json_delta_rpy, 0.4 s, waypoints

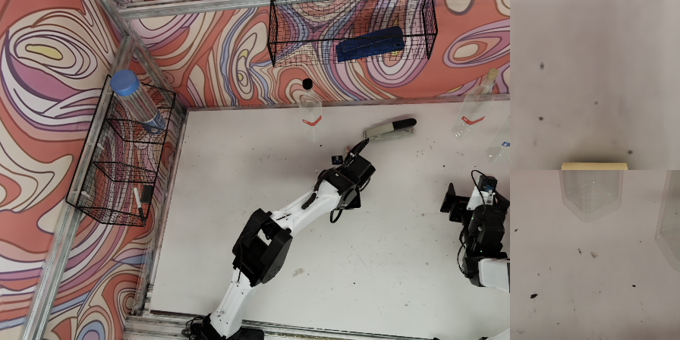R 410 -320 85, 92 -13 -37, -14 -99 -1, 93. L 404 10 19, 28 3 -96, 9 -100 0, 22. Camera -7 2 1064, 43 23 -88, 10 -97 -21

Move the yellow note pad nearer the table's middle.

{"right": {"position": {"x": 0.0, "y": 0.0, "z": 0.1}}, "left": {"position": {"x": -0.9, "y": -0.4, "z": -0.2}, "grip": 0.40}}
